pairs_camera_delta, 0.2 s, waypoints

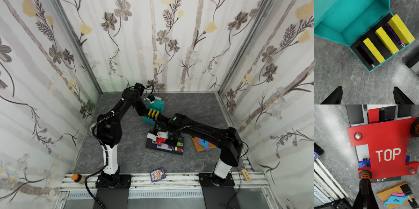R 91 236 799, 2 62 78, 33 -74 58, 7. L -107 43 937, 17 44 88, 49 74 -46, 78. Camera 908, 0 -63 -78

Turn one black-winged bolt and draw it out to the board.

R: position x=-2 y=-4 z=-1 rotation rx=-0.5 ry=-4.2 rz=-6.0 grip=-7 | L: position x=+0 y=+0 z=+0 rotation rx=+0.1 ry=+0.1 rz=+0.0 grip=+1
